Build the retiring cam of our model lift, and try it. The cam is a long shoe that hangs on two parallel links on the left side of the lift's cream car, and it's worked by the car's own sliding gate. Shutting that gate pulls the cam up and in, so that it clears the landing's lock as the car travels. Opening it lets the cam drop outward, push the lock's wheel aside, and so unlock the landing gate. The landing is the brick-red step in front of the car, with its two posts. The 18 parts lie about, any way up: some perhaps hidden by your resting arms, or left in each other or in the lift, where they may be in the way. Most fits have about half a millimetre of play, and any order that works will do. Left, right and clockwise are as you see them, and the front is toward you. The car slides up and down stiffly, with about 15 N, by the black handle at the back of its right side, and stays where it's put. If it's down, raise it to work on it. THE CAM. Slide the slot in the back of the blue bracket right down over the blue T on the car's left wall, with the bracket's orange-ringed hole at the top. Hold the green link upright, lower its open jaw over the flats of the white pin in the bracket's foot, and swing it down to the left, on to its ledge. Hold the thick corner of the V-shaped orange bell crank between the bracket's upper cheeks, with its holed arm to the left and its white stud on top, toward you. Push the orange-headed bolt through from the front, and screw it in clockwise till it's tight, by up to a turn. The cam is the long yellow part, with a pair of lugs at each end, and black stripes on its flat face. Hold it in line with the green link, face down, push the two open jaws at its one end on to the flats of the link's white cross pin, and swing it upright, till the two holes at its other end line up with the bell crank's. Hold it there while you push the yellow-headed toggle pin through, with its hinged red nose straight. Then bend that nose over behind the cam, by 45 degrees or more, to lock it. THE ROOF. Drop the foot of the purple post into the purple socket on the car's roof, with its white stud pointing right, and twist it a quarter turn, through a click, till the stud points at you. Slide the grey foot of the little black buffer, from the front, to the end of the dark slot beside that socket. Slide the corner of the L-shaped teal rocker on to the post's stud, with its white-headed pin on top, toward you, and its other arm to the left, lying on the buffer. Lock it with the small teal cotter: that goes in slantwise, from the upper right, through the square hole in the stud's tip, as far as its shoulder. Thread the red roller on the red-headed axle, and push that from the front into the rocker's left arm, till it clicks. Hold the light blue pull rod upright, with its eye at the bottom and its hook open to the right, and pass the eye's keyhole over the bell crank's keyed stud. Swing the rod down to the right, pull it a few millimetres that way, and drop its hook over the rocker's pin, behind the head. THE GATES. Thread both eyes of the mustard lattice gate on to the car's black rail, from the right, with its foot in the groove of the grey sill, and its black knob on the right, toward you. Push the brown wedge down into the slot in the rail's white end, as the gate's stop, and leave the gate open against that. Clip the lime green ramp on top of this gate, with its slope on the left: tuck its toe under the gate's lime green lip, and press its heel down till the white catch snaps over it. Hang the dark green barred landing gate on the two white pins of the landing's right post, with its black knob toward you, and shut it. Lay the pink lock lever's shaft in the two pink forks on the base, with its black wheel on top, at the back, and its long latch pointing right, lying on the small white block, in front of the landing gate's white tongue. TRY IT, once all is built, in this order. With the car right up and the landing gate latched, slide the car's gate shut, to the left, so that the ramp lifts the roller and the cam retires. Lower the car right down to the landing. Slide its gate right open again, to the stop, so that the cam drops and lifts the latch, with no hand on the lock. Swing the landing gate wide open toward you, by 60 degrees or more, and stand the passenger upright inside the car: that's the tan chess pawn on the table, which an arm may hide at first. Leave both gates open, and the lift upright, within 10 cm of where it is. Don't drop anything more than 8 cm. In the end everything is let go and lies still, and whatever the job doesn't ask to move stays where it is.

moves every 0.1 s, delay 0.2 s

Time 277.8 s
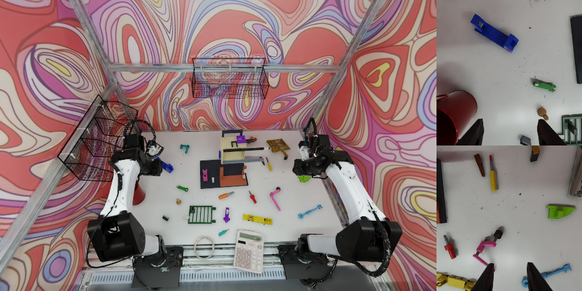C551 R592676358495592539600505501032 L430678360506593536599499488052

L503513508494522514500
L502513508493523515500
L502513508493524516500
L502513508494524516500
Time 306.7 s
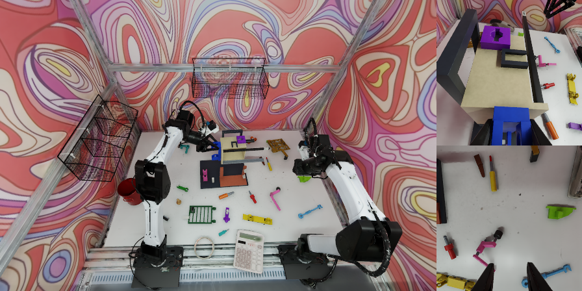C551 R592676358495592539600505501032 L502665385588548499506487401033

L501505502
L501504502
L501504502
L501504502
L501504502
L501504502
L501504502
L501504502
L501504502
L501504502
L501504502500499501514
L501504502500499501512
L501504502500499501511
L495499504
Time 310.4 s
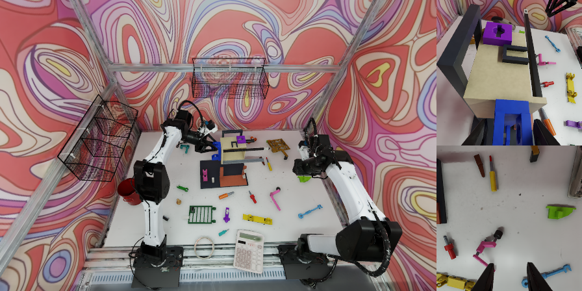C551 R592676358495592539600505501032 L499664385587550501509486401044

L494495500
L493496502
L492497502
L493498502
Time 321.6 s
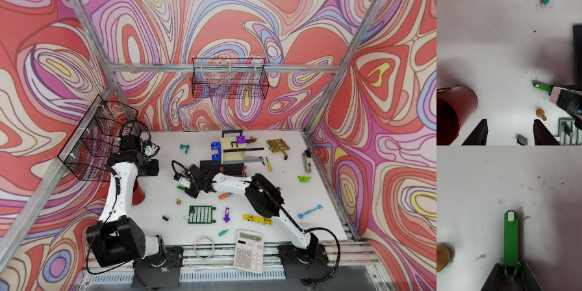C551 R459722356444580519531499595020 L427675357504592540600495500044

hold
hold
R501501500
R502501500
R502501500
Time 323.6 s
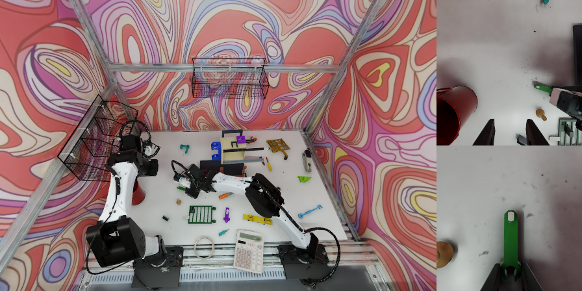C551 R461721355446583517527498596020 L427675357504592540600495500030

R512459507521481494490
R514459508522481493490
R515461508522480493490
R516462509522480492490
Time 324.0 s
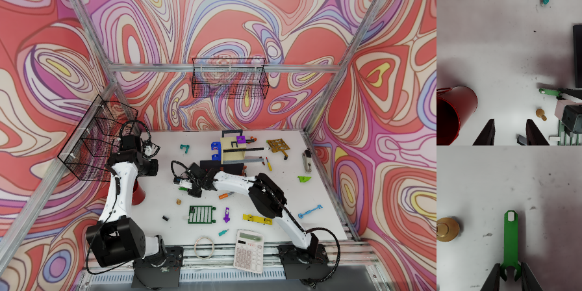C551 R464717354450584519509484598020 L427675357504592540600495500030

R517463509523480492490
R517463510523480492490
R517463509523480492490
R515462510523480493490 L511503498498499497500
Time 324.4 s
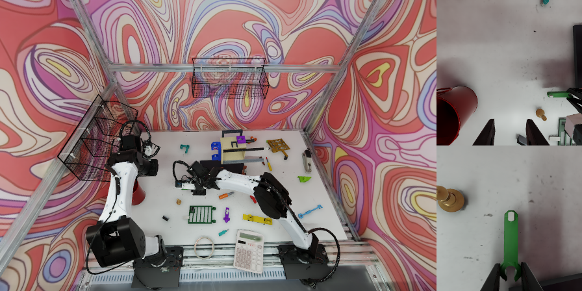C551 R469714355453585523488468594020 L427675357504592540600495500030

R516463510522480493490 L523506497496498493500
R515463510522480493490 L534511493492495488500
R515463510522481493490 L543515489489493483500
R510466508518486496490 L532513490490493486500
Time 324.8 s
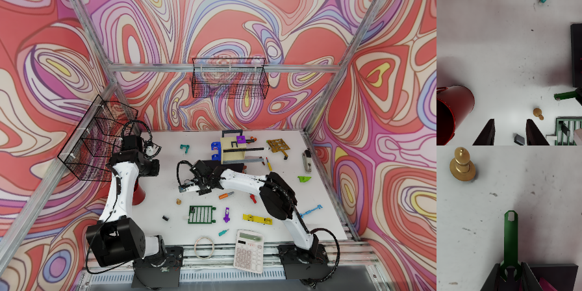C551 R474710356456585528467456584020 L432676357508592538600491500030

R510466508518485496490 L529513489488490485500
R510465509519484496490 L528512489486488484500
R508467509516488497490 L523509491489490488500
R508464510518487497490 L522509492488488487500
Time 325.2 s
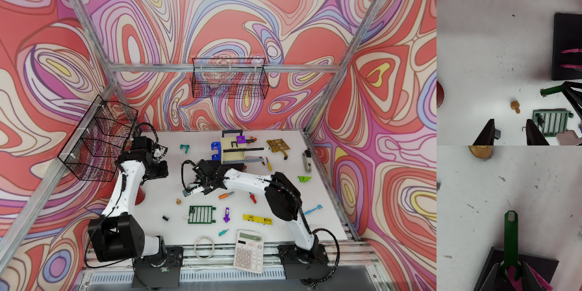C551 R478708356458585531451450572020 L441681355519594529597478508030

R509463510519485496490 L521509492486486486500
R508466509516488497490 L516507494488488489500
R509465510518486497490 L516507495487487489500
R510465510518486497490 L515504496488486489500
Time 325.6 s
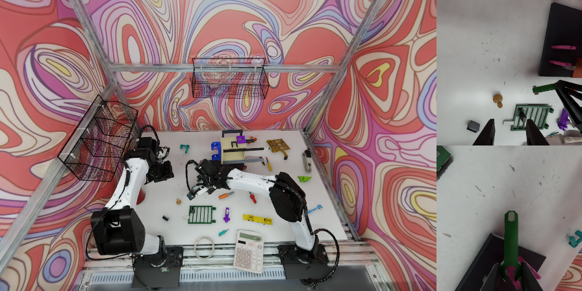C551 R481705357458584534439446558020 L447685353528594520592468522030

R509468508516488497490 L513502498490488490500
R507467509516489498490 L512500499490488491500
R506467509515489499490 L511498501491488491500
R507469508515489498490 L510497502491487491500
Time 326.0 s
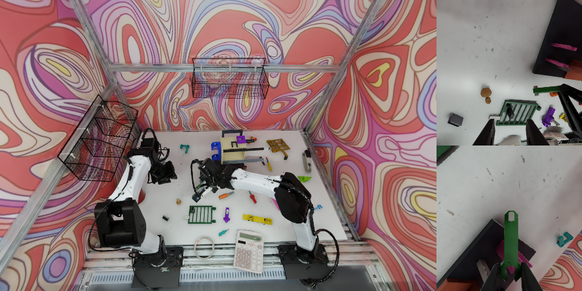C551 R483702358458583538430444545020 L450687352534593514586463535030

R506469508513491499490 L508495503493489493500
R503470508511494501490 L509495504492488492500
R501473507509497502490 L509495505490486491500
R500475506507499502490 L509495505490486491500
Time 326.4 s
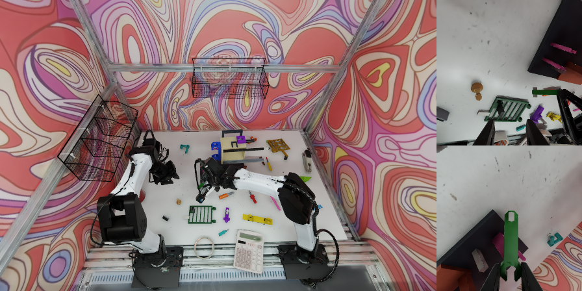C551 R485701358457581539425444534020 L452689353539591510580461546030

R501475506506499503490 L507494503493490494500
R500475505506500503490 L504493501495493496500
R500477505505500503490 L502492500497496498500
R500484504504500502490 L502493501498497498500
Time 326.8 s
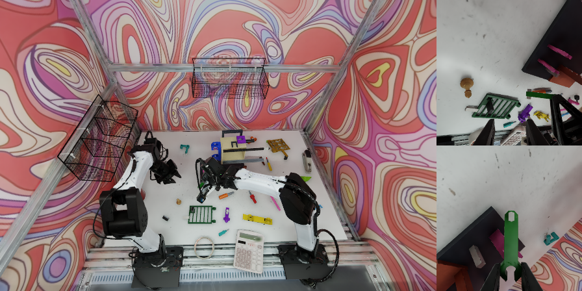C551 R486699359457580541424443532020 L454689354544590507573460555030

R499493503 L501494500498497499500
R499499502 L501494500499498499500
L501495500
L501497500
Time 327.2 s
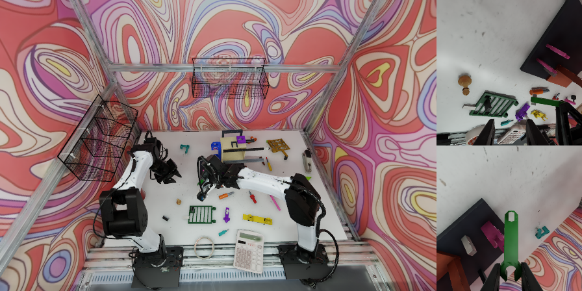C551 R486694359455578544425440529020 L454688354544589507572460557030

hold
hold
hold
hold
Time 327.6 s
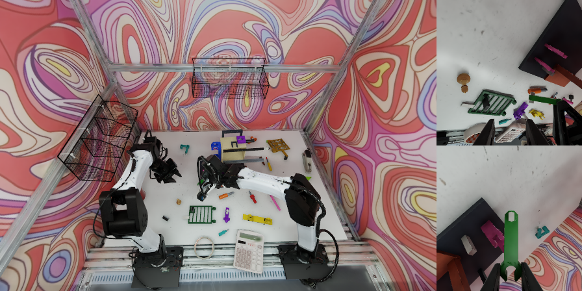C551 R486694360455578544425440529020 L454687354545589507571460558030

L503500503495494497500
L506501506491488493500
L509501508487484490500
R500502500 L510501507484482489500
R500502500 L511498506483481489500
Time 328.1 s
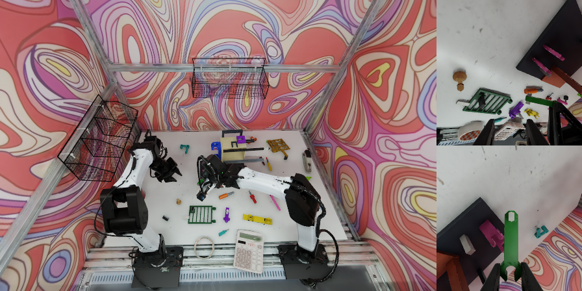C551 R485694360454577544426440529020 L455687355548588506566460564030

R500502500 L512497506483480489500
R500502500 L513496504481480489500
R500502500 L513497503480480489500
R500502500 L513497502479481489500
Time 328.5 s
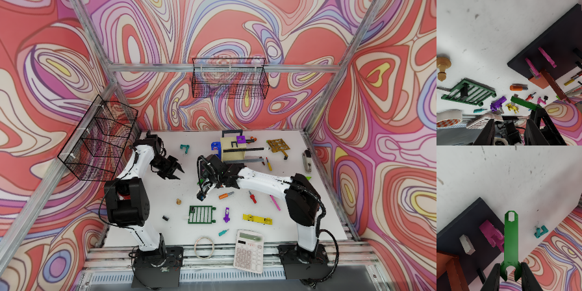C551 R485694360454577544426440529020 L459687358557582502546466582030

R500502500 L513498501478482489500
R500502500 L513498499477483489500
R500502500 L512498498476483489500
R500502500 L511499497475484490500
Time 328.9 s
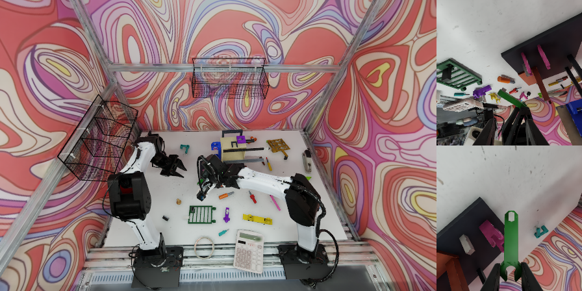C551 R485694360454577544426440529020 L462687360565576497528479594030

R500502500 L510499496475484490500
R500502500 L508500496474484491500
R500502500 L507500494474484491500
L505500495473485491500
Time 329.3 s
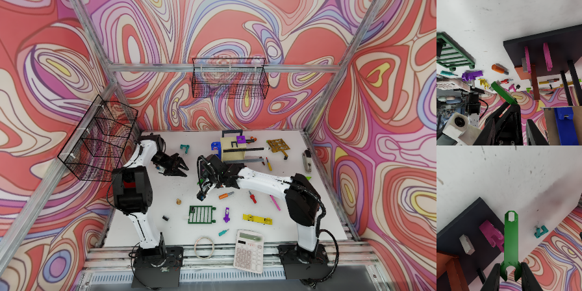C551 R485694360454577544426440529020 L465688361572569492513498599030

L505500494473485490500
L504501495472486490500
L503501494472486491500
L503500494472486491500
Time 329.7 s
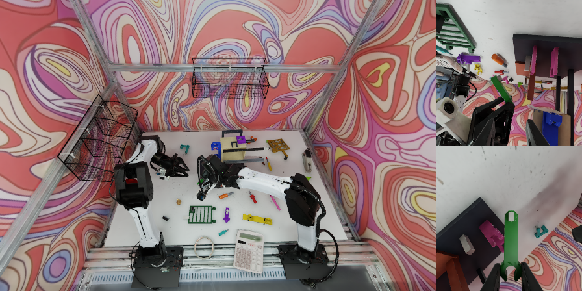C551 R485694360454577544426440529020 L466689361578562489501517598030

L502499494472486491500
L503498494474488492500
L503498495476489492500
L509500494481492494500
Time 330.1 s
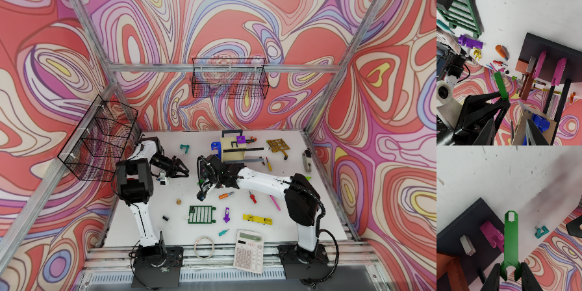C551 R485694360455578544425440529020 L465690361584552486490541590030

L514502492485494495500
L514502492488496496500
L514505491491497497500
L514505492493499498500
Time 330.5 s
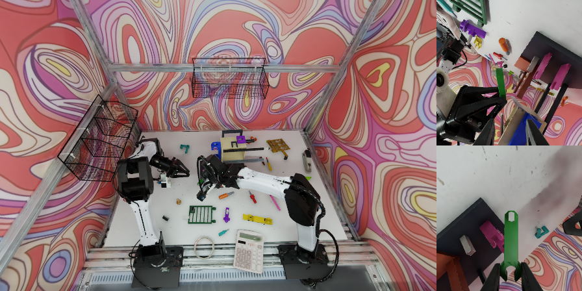C551 R485694360455578544425440529020 L467691361587547486486551585030

L514506491494499498500
L513504492495499499500
L513504491496499499500
L512502492497499499500
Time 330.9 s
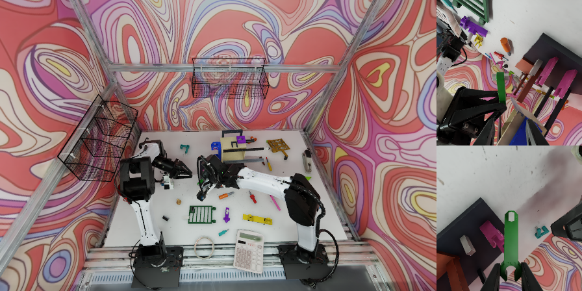C551 R485694360455578544425440529020 L470693361588546485486554583030

L511500492497499498500
L509497493
L506495493
L505494493
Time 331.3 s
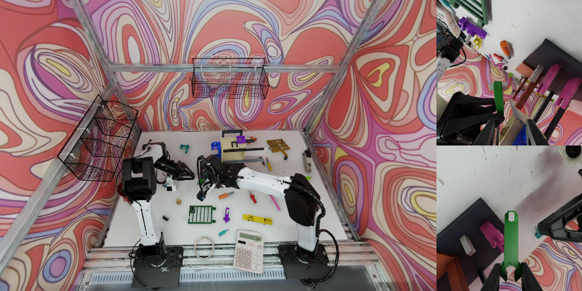C551 R485694360455578544425440529020 L472695360588546485485556582030

L505494492
L505494492
L504494492
L504494493
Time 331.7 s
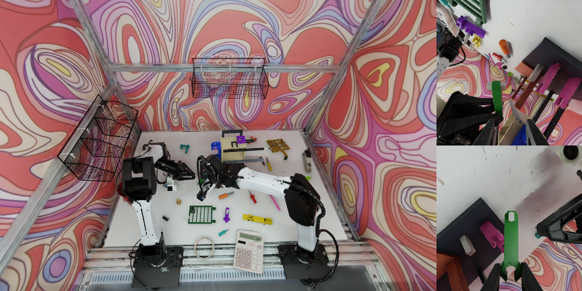C551 R485694360455578544425440529020 L473695360588545485485556581030

L502495496
L501497497
L501499497
L500500497
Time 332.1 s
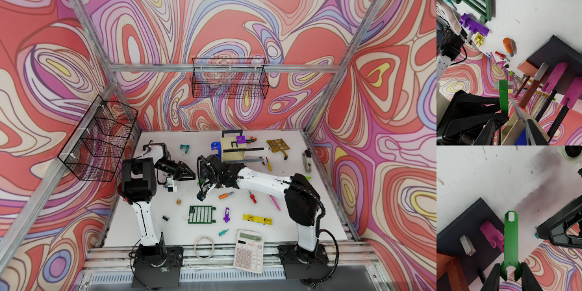C551 R485694360455578544425440529020 L474694359588544485485556581030

L500500498
hold
hold
hold
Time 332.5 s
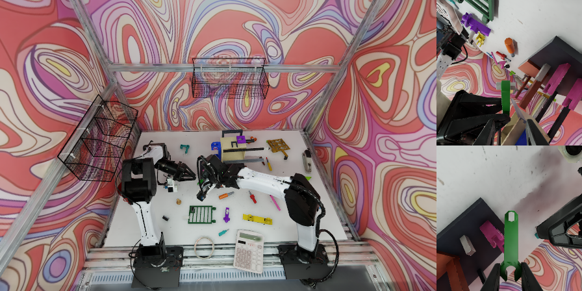C551 R485694360455578544425440529020 L474694359589544485486558581030

hold
hold
L504503497502500500500
L508505494503500500500
L512507494503499500500
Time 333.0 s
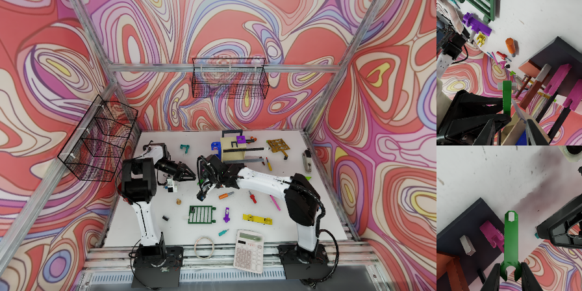C551 R485694360455578544425440529020 L474694358589544484486558580030

L513507499504499500500
L512508504504499500500
L507507506504499500500
L506507505504499500500
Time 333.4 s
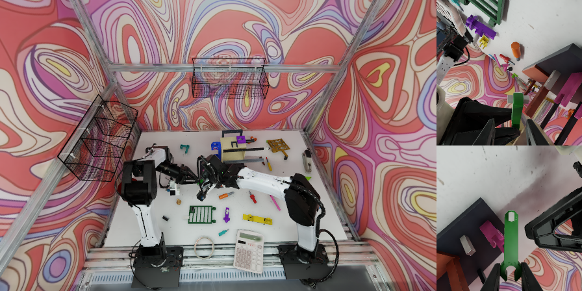C551 R485694360455578544425440529020 L478695355588544484486558580030

L506506505503499499500
L508506503503499499500
L509505504503499499500
L508505503503499500500
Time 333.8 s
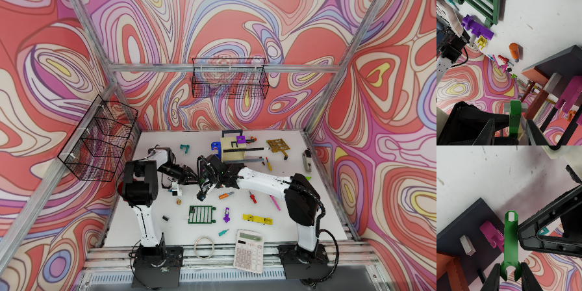C551 R485694360455578544425440529020 L480697355588544484486558580030

L505503505504499500500
L502502505504499500500
L500502505503499499500
L500502505503499499500
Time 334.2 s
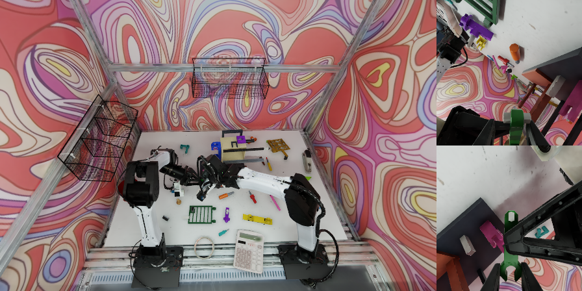C551 R485694360455578544425440529020 L482697355588544484486558580030

L500502504503499499500
L500502504
L500502503
L500501503
